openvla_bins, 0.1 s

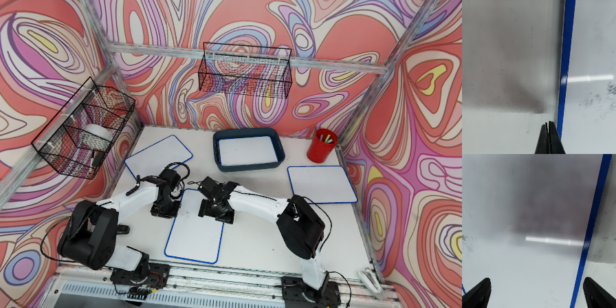R -69 256 860, -26 55 80, 95 27 13, 90. L -251 258 876, -3 63 78, 99 14 -7, 0. Camera 881, 3 -63 -78

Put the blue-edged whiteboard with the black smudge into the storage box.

128 128 128 128 129 128 236 128 128 128 128 128 128 0
